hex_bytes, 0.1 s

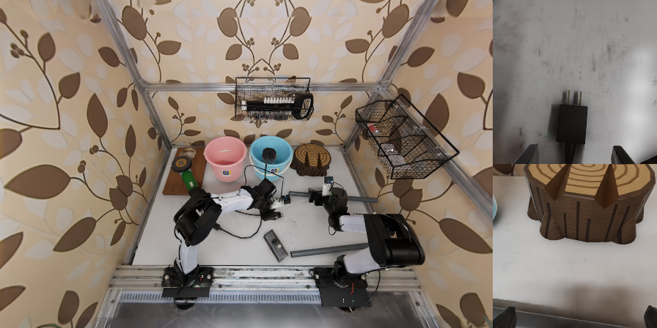R 364 815 496, -2 46 89, 100 -1 2, 93. L 125 836 386, 52 85 6, 13 -1 -99, 54. Camera 888, 0 77 63, 100 1 0

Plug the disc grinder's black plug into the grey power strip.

8008008008008008000008007FD8057F28037FC6DC
